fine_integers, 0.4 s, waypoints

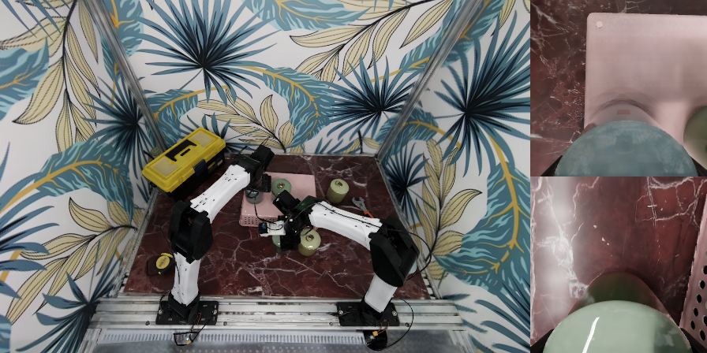R 238 -20 68, -1 26 -97, 100 6 0, 78. L 418 91 155, 39 1 -92, -3 -100 -2, 79. Camera -97 59 880, 62 -1 -79, 0 -100 2
23784,-1987,6843,-20174,-21342,-2692,7848,41793,9062,15502,-30669,461,-6228,7932

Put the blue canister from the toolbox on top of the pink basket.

23540,-2001,6857,-20146,-21271,-2579,8940,41643,9046,15733,-30724,434,-6207,8940
